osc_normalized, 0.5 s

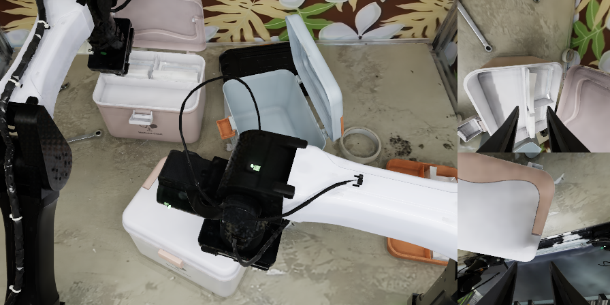R 113 -6 191, 4 3 -100, -30 -95 -4, 49. L 515 210 174, 35 -4 -93, 93 -12 36, 42. Camera -98 16 789, 54 -2 -84, -3 -100 0

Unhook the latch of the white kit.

[-0.095, 0.363, -0.023, 0.018, -0.012, -0.082, -0.01, 0.000, 0.000, 0.000, 0.000, 0.000, 0.000, 0.12]
